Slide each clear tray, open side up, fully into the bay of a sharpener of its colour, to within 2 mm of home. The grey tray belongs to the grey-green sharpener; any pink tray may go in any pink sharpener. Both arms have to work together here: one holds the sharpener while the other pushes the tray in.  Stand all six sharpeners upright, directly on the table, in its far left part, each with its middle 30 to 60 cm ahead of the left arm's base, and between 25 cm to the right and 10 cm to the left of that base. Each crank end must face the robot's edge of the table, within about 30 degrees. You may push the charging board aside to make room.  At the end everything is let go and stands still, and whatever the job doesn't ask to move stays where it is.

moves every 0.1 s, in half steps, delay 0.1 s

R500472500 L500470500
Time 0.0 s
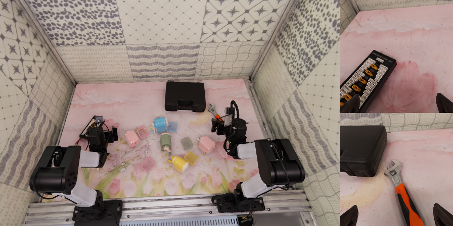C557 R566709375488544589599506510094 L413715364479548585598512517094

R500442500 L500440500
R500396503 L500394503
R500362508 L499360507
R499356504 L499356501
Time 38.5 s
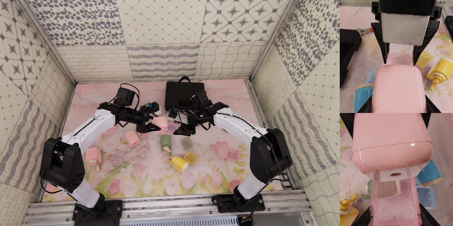C557 R504691351430571502505501600054 L488682351583556504506497400054

R462484491499488510490 L507494493500504494490
R463484490500488511490 L508494491500504494490
R464486488502488513490 L511494491500506494490
R464486488500488514490 L511494491500506494490
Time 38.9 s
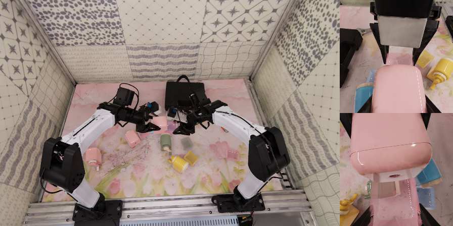C557 R503691351431572501504502600054 L488682352583556504507497400054

R466486487500488514490 L511494491500506494490
R466486487500488514490 L510494493498504496490
R467484488500488514490 L510494493498504496490
R467484488500488514490 L510494493498504496490
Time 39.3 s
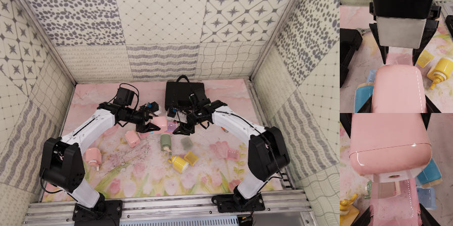C557 R503692351431572501504502600054 L488682352583556504507497400054

R467484488500488514490 L510494493500504494490
R467484488500488514490 L510494493500504494490
R467484488500490514490 L510494493500504494490
R469482490502490516490 L510492493500504494490
R469482490502490516490 L511492494500504494490
R469482490502490516490 L511492494500504494490
R495484490501494517490 L511492494500504494490
R524486492496498519490 L511490494500504494490
R535492492498504520490 L511492494500504494490
R542494490499512518490 L508492494498504496490
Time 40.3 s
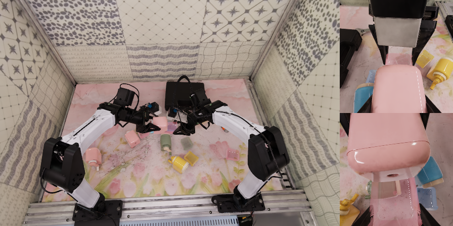C557 R504692351429571500504504600054 L489682351583555503505498400054

R544504492502522516490
R544510497502526513490 L487508505496496504490
R547516503500530508490 L483512509497492509490
R537508510502524504490 L483514509499492510490
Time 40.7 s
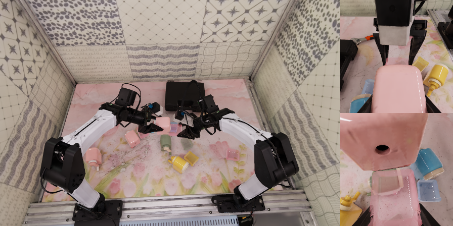C557 R509694349425566506512505599054 L492679349586550499501497400054

R532508513501516501490 L485514508499492510490
R527508518501510501490 L486514506499494510490
R533516515499508499490 L489512506499494507490
R531522510497506497490 L490508505500496506490
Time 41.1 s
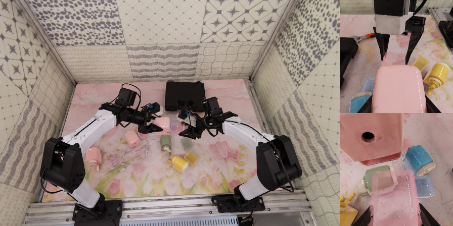C557 R512694351424564512518503598054 L491680350585552500502497400054

R528528505496504496490 L493504504
R527530503494502497490
R527530503
R526528502
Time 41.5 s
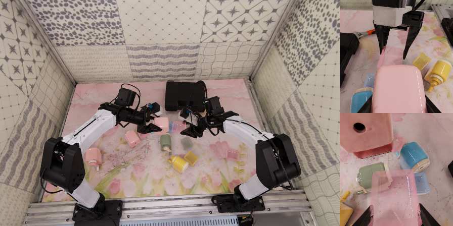C557 R513696353424564513519503598054 L490681350584554501504497400054

R521522498
R518518495
R520516494
R520516494
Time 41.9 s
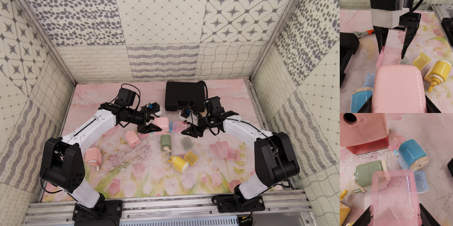C557 R514697354424564513519503598054 L490681350584554502504497400054

R520516494
R518516492
R515516492
R510514490
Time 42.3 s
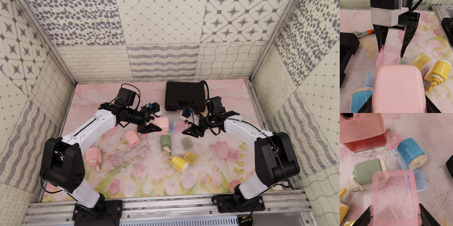C557 R516698354424564513520503598054 L490681350584554502504497400054

R505508491
R503506494
R501502496
hold
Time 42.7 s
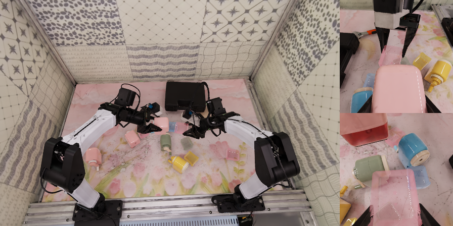C557 R516699353425565512520505598054 L490681350584554502504497400054

hold
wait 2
R503502503
R506506505
R493492496
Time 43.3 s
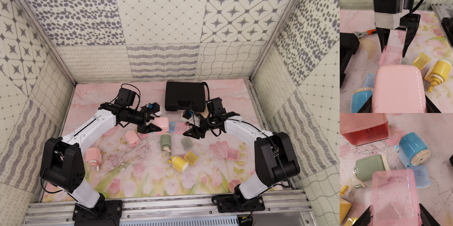C557 R517699353425565512520505598054 L490681350584554502504497400054

R477476487
R477476487
R484476493
R494478503506504500490
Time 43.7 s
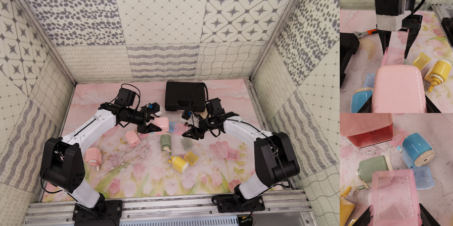C557 R515699352425565510519507598054 L490681350584554502504497400054

R497478506507504498490
R497478506507504498490
R497480506507502498490
R497484506506502500490
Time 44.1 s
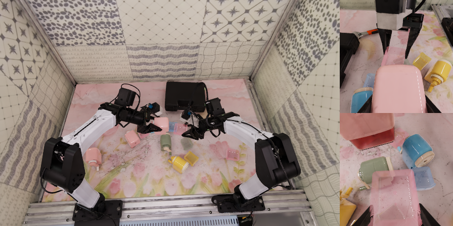C557 R515698352425565510520507598054 L490681350584554502504497400054

R497490506
R497492506
R497492506
R497494506
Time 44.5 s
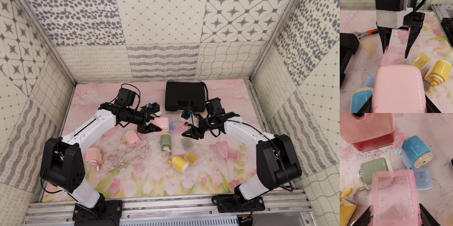C557 R515697352425565512521506598054 L490681350584554501504497400054

R499496504
R499498501
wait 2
R479488494
R459478486503502503490
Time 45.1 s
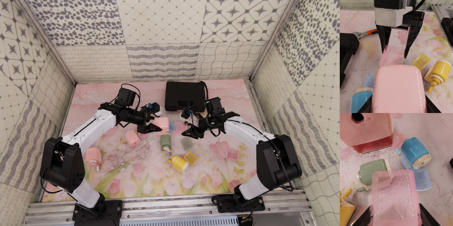C557 R515696352425565512521505598054 L490681350584554501504497400054

R454472484
R464472491
R483478501
R490482505
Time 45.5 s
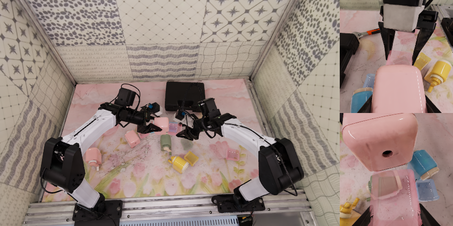C557 R508692349424564512519504598054 L490681350584554501504497400054

R493480504
R494482500
R494490497
R490492496
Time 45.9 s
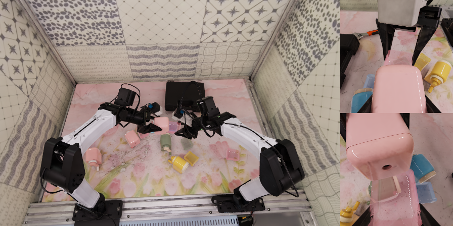C557 R506690349425564514521504598054 L490681350584553501503497400054

R487494496
R486496498
R491498489
R497500483
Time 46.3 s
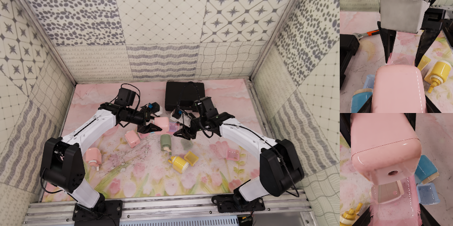C557 R505690348425565513521505598054 L490681350585553501503497400054

R498502482501498501490
R499504480
R493506487499484501490 L499504501
R488506492499472501490 L499504501
